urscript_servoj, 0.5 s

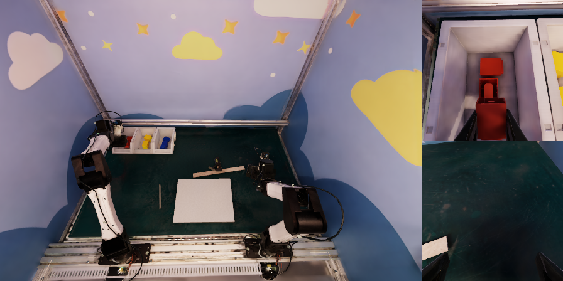R joints -1 84 29 18 8 8, 368 -337 60, 77 -16 -62, -22 -98 -2, 97. L joints 19 135 110 -27 13 16, 579 456 76, 64 -3 -77, -4 -100 0, 31. Camera -156 -26 891, 67 -5 -74, -4 -100 3
servoj([-0.0187, 1.4722, 0.5064, 0.3181, 0.1425, 0.1344]) # right
rq_move(1) # right
servoj([0.3282, 2.3481, 1.9248, -0.4782, 0.2322, 0.2845]) # left
rq_move(173) # left

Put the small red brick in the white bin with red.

servoj([0.3292, 2.3671, 1.8947, -0.4211, 0.2272, 0.2895]) # left
rq_move(187) # left
